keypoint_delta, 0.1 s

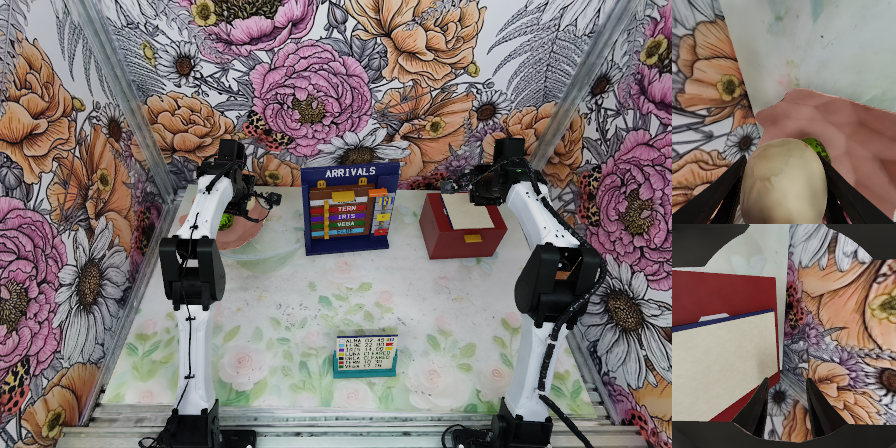R 385 692 730, -5 71 70, -6 -70 71, 40. L -245 756 730, -1 86 51, -16 50 -85, 67. Camera 887, 1 76 65, 100 -2 0

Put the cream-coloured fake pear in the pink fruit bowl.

R501501499499496502500505494 L500532522479491524494488508
